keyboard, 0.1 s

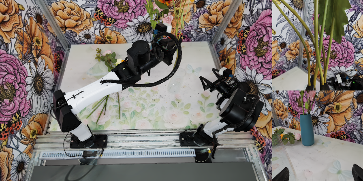R 384 702 483, -54 0 84, 84 1 54, 94. L 152 426 448, 82 -12 56, 54 -17 -82, 9. Camera 888, -2 88 48, 100 2 0

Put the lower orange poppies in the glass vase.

R> x1 L> d4 f4 w2 x7
